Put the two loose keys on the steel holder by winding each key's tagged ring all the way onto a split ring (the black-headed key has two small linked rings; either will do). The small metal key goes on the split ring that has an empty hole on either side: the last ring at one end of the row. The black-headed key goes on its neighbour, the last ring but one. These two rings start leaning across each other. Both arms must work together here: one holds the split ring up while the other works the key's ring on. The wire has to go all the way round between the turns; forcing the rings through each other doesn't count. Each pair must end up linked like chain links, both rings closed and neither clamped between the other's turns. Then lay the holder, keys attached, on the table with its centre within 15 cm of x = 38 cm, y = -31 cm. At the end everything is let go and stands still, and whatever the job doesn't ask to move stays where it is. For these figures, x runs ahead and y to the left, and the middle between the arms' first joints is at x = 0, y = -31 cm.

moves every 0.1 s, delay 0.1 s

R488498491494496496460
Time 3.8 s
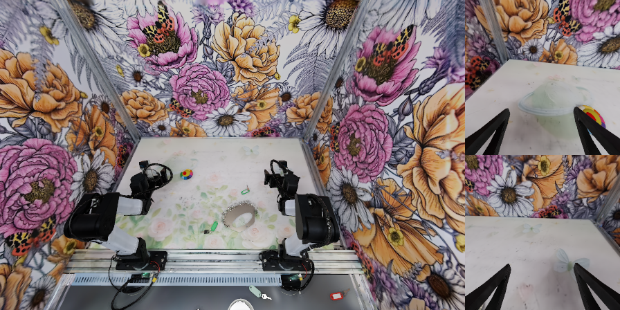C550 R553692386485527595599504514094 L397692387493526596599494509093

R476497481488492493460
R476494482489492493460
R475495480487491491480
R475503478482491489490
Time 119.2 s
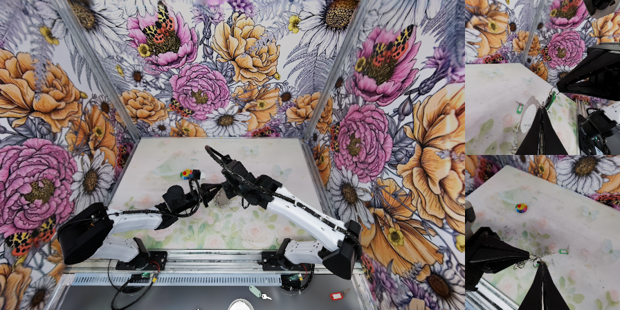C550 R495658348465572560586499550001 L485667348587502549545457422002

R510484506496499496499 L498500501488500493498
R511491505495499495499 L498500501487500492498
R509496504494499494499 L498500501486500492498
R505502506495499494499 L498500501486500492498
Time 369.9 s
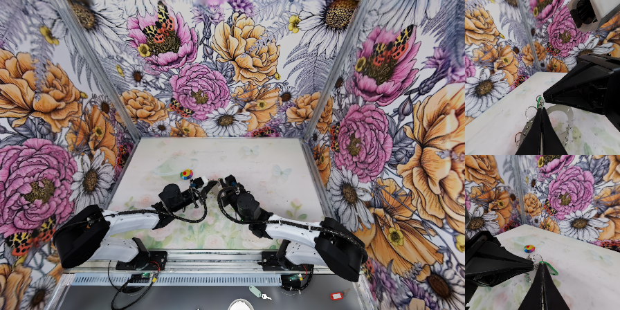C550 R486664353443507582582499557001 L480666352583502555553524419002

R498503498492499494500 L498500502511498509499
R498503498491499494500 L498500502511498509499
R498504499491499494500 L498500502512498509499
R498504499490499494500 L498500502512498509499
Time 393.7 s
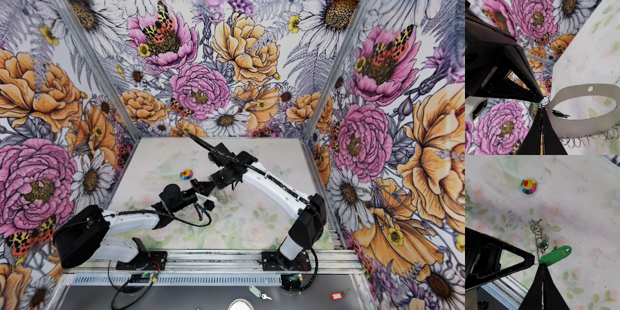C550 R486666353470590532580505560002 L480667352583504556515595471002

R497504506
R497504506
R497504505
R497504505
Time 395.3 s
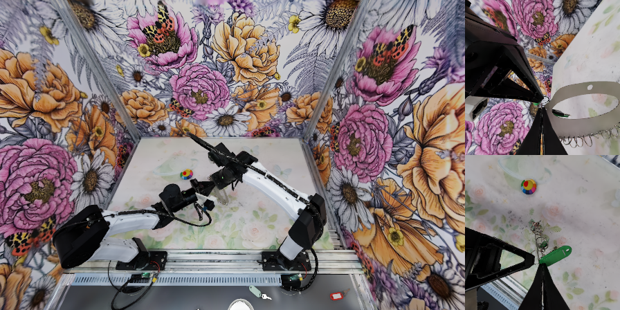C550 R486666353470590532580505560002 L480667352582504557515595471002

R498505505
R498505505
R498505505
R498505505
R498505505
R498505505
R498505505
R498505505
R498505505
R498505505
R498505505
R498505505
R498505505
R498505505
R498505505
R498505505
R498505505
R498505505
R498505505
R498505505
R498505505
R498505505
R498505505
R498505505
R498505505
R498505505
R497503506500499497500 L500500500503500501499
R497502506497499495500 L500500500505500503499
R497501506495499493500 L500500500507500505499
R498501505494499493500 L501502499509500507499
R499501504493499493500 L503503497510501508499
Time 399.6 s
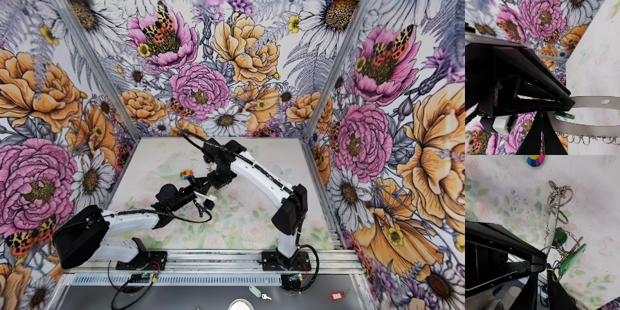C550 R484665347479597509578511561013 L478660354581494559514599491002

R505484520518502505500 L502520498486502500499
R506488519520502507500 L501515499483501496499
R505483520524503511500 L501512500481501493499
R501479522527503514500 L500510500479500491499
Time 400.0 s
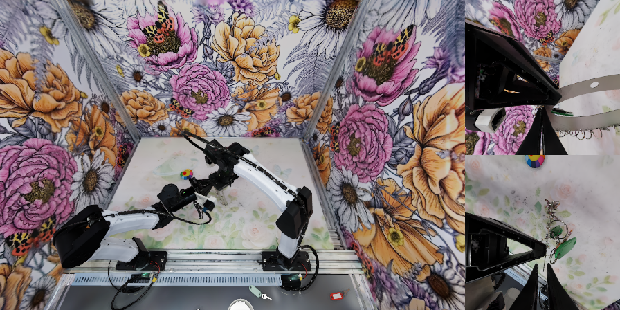C550 R486666346476596512578511562013 L479664353582499558514597482002

R499478524529503516500 L500508501478500489499
R496477525531503517500 L500507501477500487499
R495477526532503518500 L500506501476500486499
R494475526533504519500 L500505501475500485499
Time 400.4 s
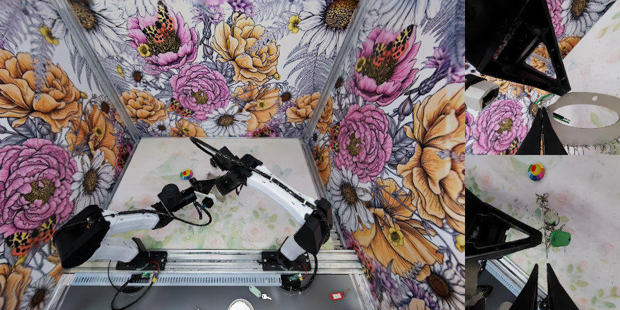C550 R488667345466591524577512563013 L479664353582500558524591466002

R493473526534504520500 L500505501474500484499
R492471527535505520500 L499505501473500484499
R492469527536506521500 L499505501472500483499
R492467527537507521500 L499505501472500483499
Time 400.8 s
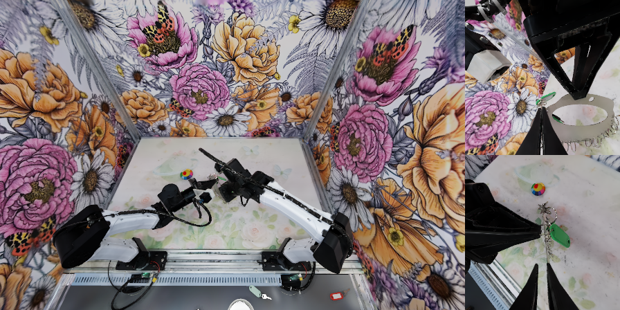C550 R489670344454580539575510566013 L479664353582500557537577448002

R493465527537508522500 L499505502472499483499
R493462527538509522500 L499505502472499483499
R494459527538510523500 L499505502472499483499
R494458526537511523500 L499504502472499483499
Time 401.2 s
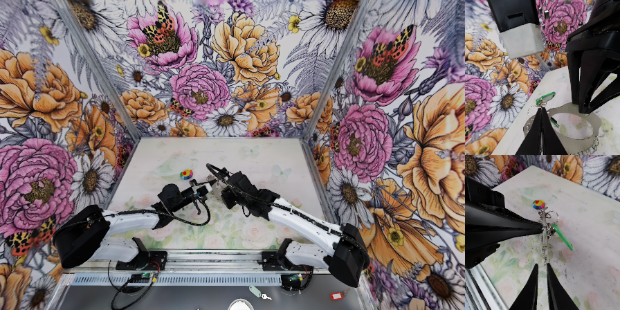C550 R488673344445564554573505568013 L479665353582500557547556432002

R496455526536513524500 L499504502473499483499
R497453525535513525500 L499504502473499484499
R499451523534513526500 L499504502474499484499
R501450522533512527500 L498504502475499485499
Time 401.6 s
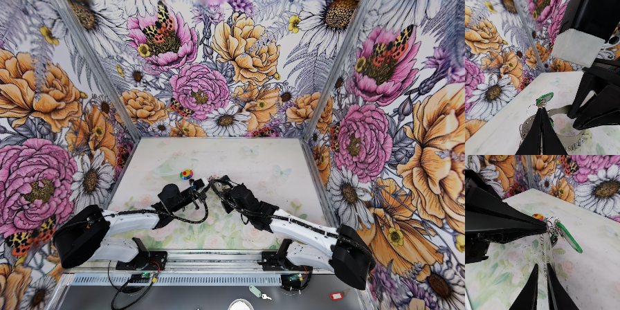C550 R486676346440545566574499567013 L479665353582500557554531422002

R503449520532511527500 L498503503476499485499
R503451519530511526500 L498503503478499486499
R504452516528511525500 L499503502479500487499
R505450515526510525500 L499503502481500488499
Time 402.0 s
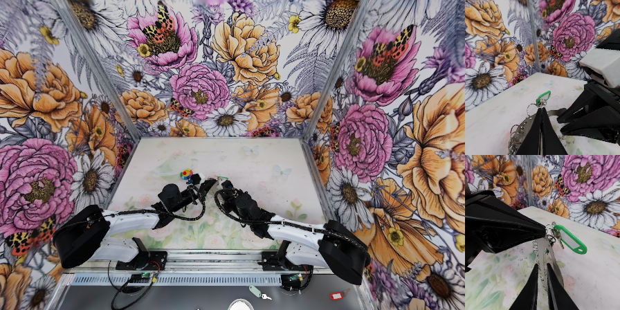C550 R485677348437524573575496566013 L479665353582500557557507418002

R508450513525510525500 L500503501482500489499
R510450511521510522500 L499503502486499493499
R512452510517510519500 L499503502491499496499
R514453509514510517500 L499503502494499498499
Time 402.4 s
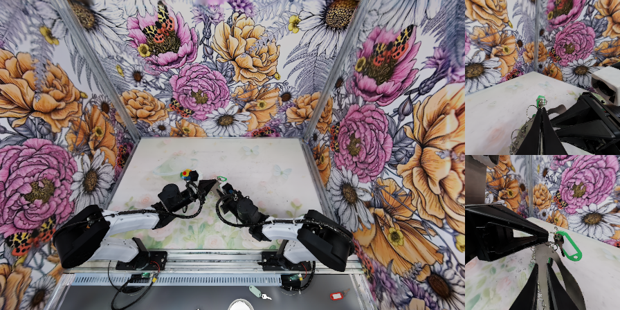C550 R483675350435509575575495565013 L479665353582500557557491418002

R514460509511510514500 L499503502496499499499
R514468508509510512500 L499503502496499500499
R514472508507509510500 L499503502497499500499
R513475508506509509500 L499503502
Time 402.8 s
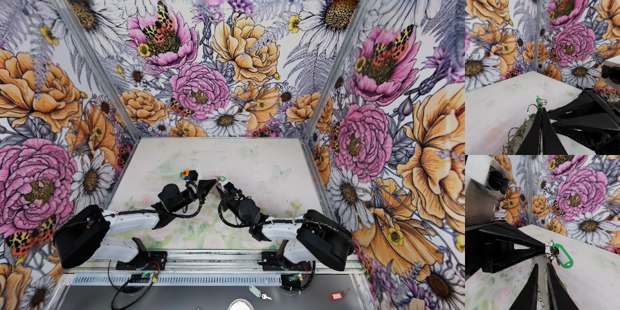C550 R483670350436501577577496564013 L479665353582501557557488419002

R511479506505507508500 L499501502
R509481504505506507500 L499501502
R507484503504504506500
R505490502502503504500
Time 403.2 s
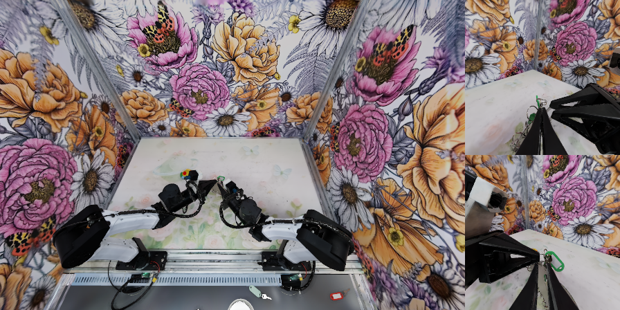C550 R485666351440494580580497560013 L479666353582502557557486419002

R501496500 L500497501
L500496501
R498503499 L500495501
R498503499 L500496501
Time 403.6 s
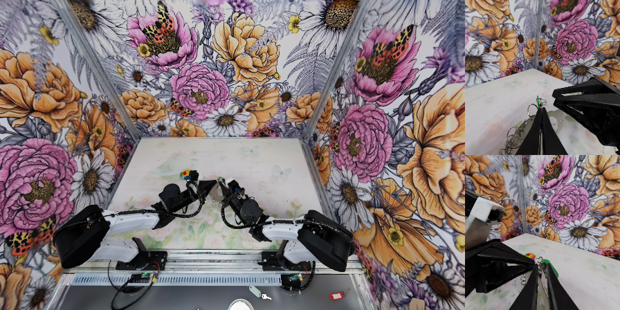C550 R486664352443491581582499558013 L479667353582503557557486419002

R497503499 L500496501
R497503499 L500495501
R498503499 L500496501
R499503500 L500496501
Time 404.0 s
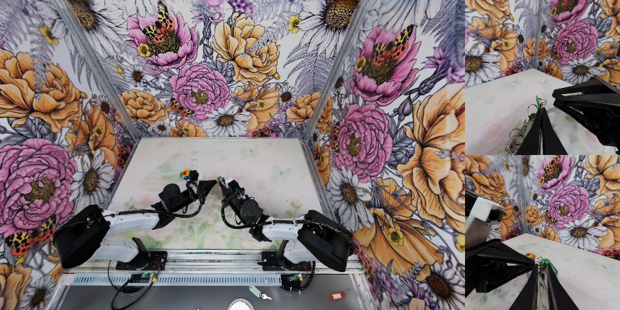C550 R486664352443491581582499557013 L479667353582503557557486419002

R499502500 L500496500
L500497500
L500497500
L500497500
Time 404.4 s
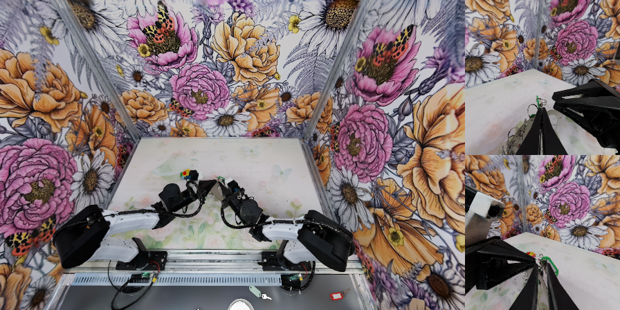C550 R486665352442492581582498558013 L479667353582503557557486419002

L500497500
L500498500
hold
hold
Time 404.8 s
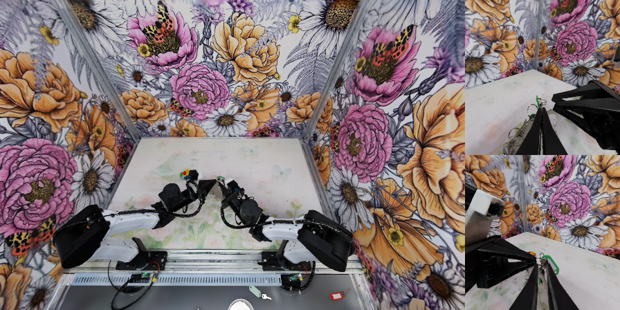C550 R486665352442492581581498558013 L479666353582502558557486419002

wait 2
R499499501505501496500
R498499502510503491500
R497499503514504487500
R496501503516505484500
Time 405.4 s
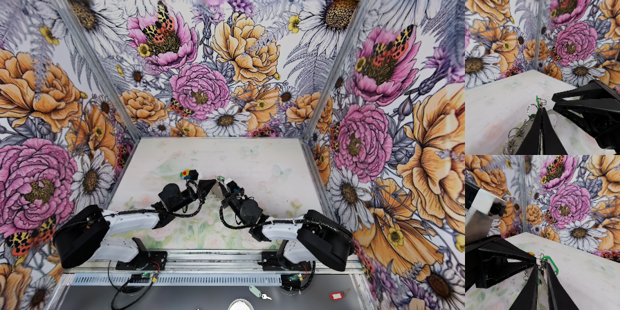C550 R486664352442491581581493558013 L479666353582502558557486419002

R497499504517506484500
R498497504518507484500
R498495505514506489500
R498494506509504494500
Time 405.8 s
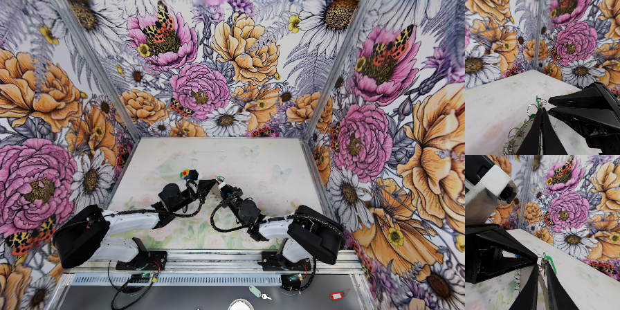C550 R485666353443490581580471553013 L479666353582502558557486419002

R498492506506503498500
R497492507504502500500
R496495506503502500500
R497497505
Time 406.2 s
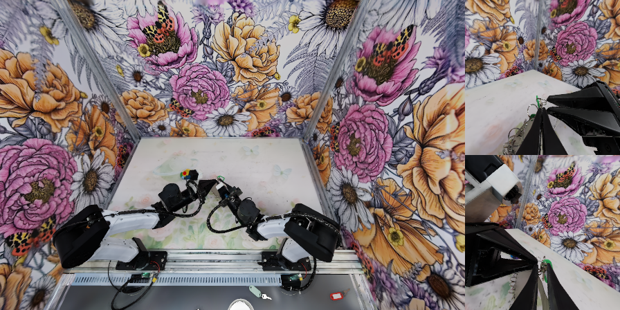C550 R484665353443488582579466550013 L479666353582502558557486419002

R498498504
R499497504
R499497504
R499497504
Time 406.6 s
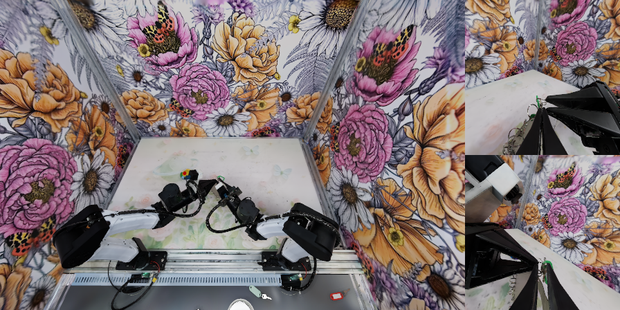C550 R483665354443488581579465550013 L479666353582502558557486419002

R499498503
R500498502
R501499502
hold
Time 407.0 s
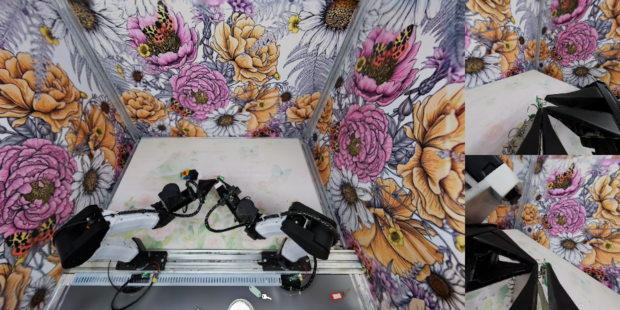C550 R483664354444487582580465549013 L479666354581502558558486420002

hold
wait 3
R501502501
R501502501
R500502501
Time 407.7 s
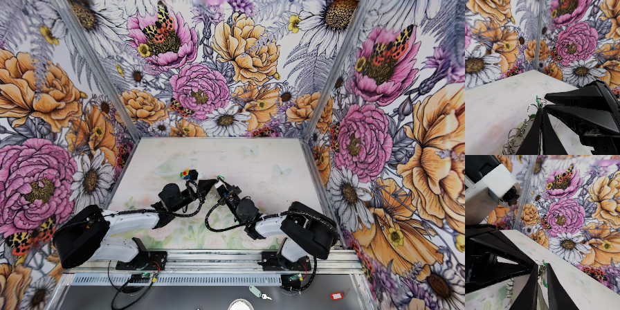C550 R483664355445486582580465548013 L479666354581502558558486420002

hold
hold
hold
hold
